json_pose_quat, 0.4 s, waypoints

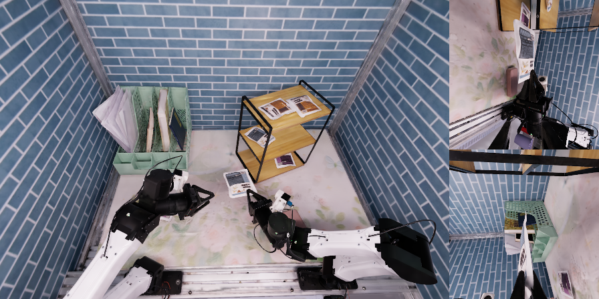R 240 -35 201, 92 38 -10, -9 -6 -99, 4. L 188 109 266, 37 -80 -47, 16 -44 88, 29. Camera -141 80 898, 64 -4 -77, -3 -100 2
{"right": {"position": [0.240, -0.035, 0.201], "rotation": [0.554, -0.620, 0.407, -0.378], "gripper": 0.004}, "left": {"position": [0.188, 0.109, 0.266], "rotation": [0.501, 0.840, 0.168, 0.122], "gripper": 0.029}}

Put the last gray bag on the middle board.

{"right": {"position": [0.240, -0.149, 0.213], "rotation": [0.494, -0.517, 0.500, -0.489], "gripper": 0.000}, "left": {"position": [0.144, 0.158, 0.289], "rotation": [0.348, 0.855, 0.355, 0.144], "gripper": 0.030}}
